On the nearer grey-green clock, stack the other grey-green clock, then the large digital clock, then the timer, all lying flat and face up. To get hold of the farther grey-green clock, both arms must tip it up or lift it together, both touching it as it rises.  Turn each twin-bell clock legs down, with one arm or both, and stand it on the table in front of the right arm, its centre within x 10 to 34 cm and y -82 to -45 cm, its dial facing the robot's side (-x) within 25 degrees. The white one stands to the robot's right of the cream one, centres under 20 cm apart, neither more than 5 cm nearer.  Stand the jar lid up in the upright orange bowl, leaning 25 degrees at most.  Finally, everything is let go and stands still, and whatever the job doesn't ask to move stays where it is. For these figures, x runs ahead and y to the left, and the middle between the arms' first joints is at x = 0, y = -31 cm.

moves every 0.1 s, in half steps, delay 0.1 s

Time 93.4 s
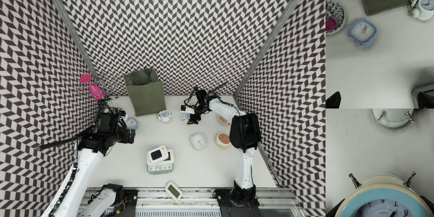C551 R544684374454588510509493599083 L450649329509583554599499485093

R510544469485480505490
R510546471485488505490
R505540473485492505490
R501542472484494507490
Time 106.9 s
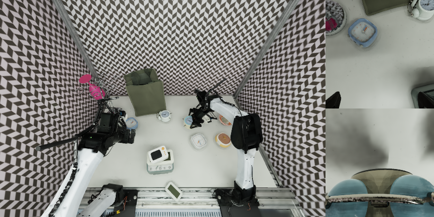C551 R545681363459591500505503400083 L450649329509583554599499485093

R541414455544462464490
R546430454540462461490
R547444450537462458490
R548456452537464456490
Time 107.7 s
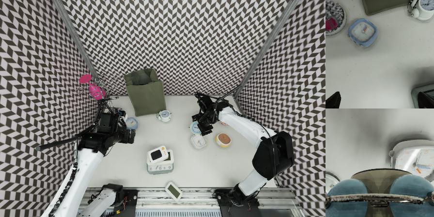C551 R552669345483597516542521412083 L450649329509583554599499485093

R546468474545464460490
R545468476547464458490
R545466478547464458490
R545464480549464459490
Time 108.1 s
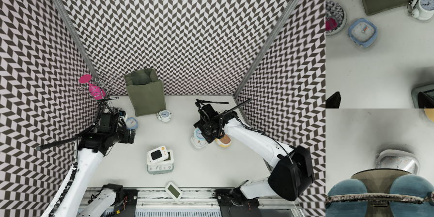C551 R557669336495596527562525425083 L450649329509583554599499485093

R546464483549466459490
R546468483549468459490
R544472482549468459490
R544482482549468459490
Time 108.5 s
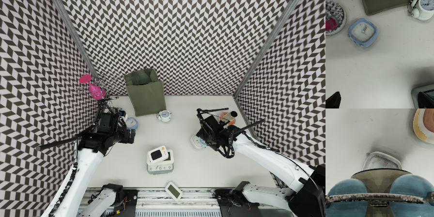C551 R561669327502591541579524443083 L450649329509583554599499485093

R542488484549470461490
R542492484549472461490
R539490487550472461490
R539490487550472461490
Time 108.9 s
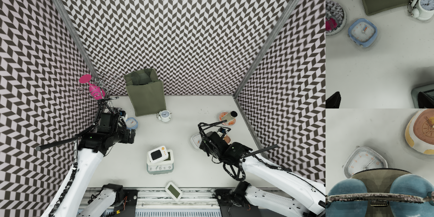C551 R566674317507582557593515466083 L450649329509583554599499485093

R539490487552474463490
R536494491549478467490
R534498494547482470490
R527506505539490477490
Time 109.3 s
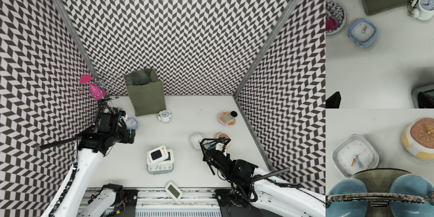C551 R570680310506572569599505486083 L450649329509583554599499485093

R522510514534498482490
R514498521531504490490
R507492526527506495490
R503490527527506499490
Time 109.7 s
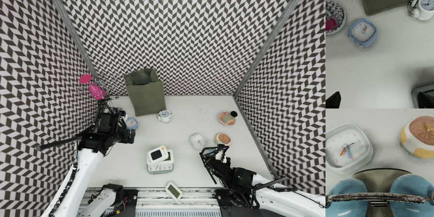C551 R573686309507568573600499491083 L450649329509583554599499485093

R505492525524508501490
R506486524522508500490
R506486520518506500490
R509492516517506497490
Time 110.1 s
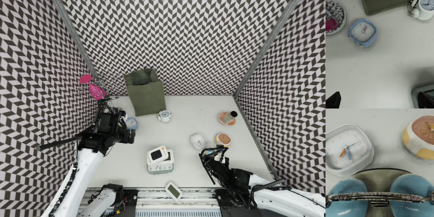C551 R572688310507565576600500491083 L450649329509583554599499485093

R511496514515506497490
R512502513513506494490
R515508509511504494490
R515510507509504494490
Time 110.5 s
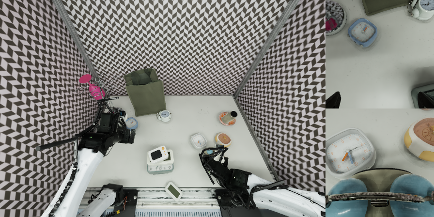C551 R571688312507562578599503489083 L450649329509583554599499485093

R516510501505502493490
R516510499502502492490
R517510497501502494490
R517510497499502494490
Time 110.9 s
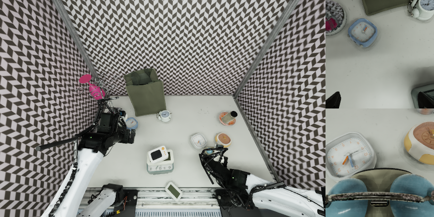C551 R571688313507559580599503489083 L450649329509583554599499485093

R515510497499502494490
R513510494499502494490
R513510494499502494490
R513510494499502494490
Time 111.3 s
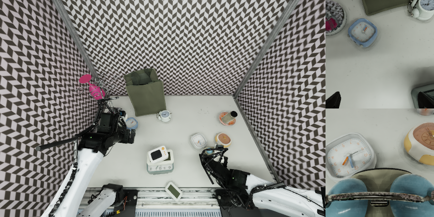C551 R571688313507559581599503489083 L450649329509583554599499485093

R513510494497502493490
R511510494497502493490
R509508494495500495490
R509508496
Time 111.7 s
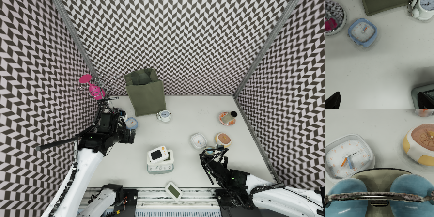C551 R572688313508558581599503488083 L450649329509583554599499485093

R507508495
R507508495
R507508495
R505508495
R505506495
R505506495
R505506495
R505506495
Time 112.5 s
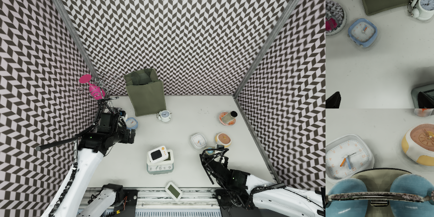C551 R572688313508558581599503488083 L450649329509583554599499485093

R505506497
R505506497
R505506497
R503506496
R503506496
R503506496
R503506496
R503504496499500496514
R503504496499500496510
R503502496499500496509
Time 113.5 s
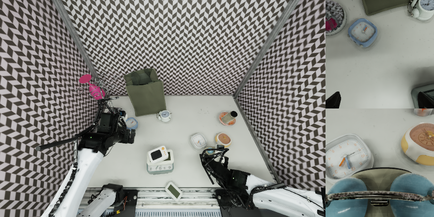C551 R574690312510560579599499488087 L450649329509583554599499485093

R485472513510502510500
R467440512519502520500
R461422502520502522500
R458398496522504523500
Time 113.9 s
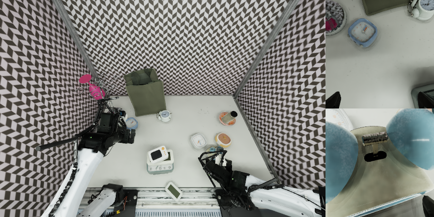C551 R578694307514566574599488491092 L450649329509583554599499485093

R464382497522510523500
R475364501522512521500
R485354503523514519500
R486350509523512519500
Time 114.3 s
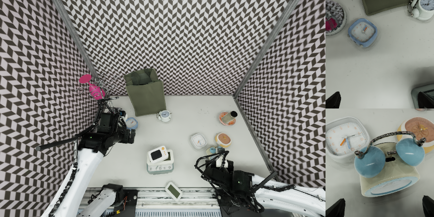C551 R574682303511566574599490494092 L450649329509583554599499485093

R485352515521508518500
R478380528519502516500
R470408539519496516500
R454438556517486516500
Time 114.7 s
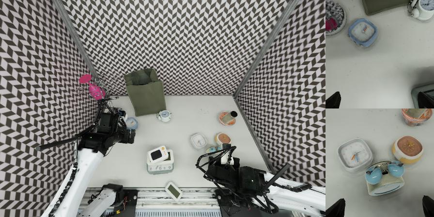C551 R573667303512565575599491492092 L450649329509583554599499485093

R436452567515478517500
R412460583516468523500
R398466592516460523500
R405462579518464524500
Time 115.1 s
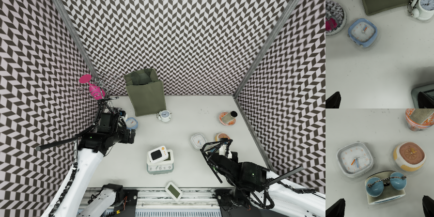C551 R572668309510568572599488498092 L450649329509583554599499485093

R398454586522460525500
R392448593523458527500
R399448598523462527500
R394448602523460527500
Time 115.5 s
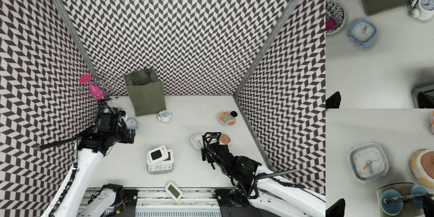C551 R565672317499573569598488514092 L450649329509583554599499485093

R389444607525458527500
R404426593531468529500
R404420593533468529500
R405420602533466529500
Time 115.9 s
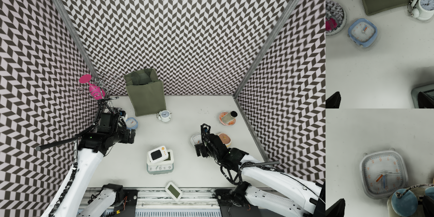C551 R558678325489578562595490530092 L450649329509583554599499485093

R416416596533474527500
R412414607535472527500
R421406589537478528500
R413414599535474527500
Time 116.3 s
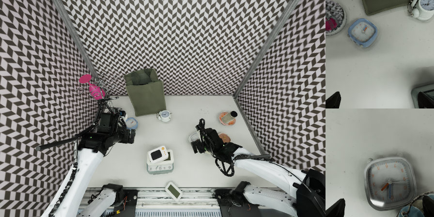C551 R553680331480579558591493540092 L450649329509583554599499485093

R409420609534468525500
R421416603534476523500
R415416610536472523500
R429412590538480524500
